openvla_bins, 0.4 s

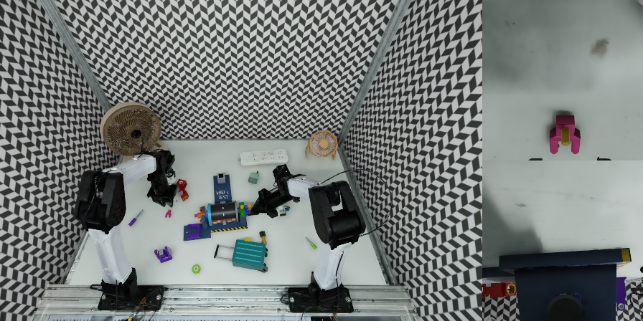R 48 201 888, -73 50 46, 9 75 -66, 0. L -305 181 919, 0 76 65, 100 5 -5, 28. Camera 871, -1 -64 -77

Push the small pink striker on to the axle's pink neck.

128 128 128 128 128 128 0 128 135 134 128 128 128 77
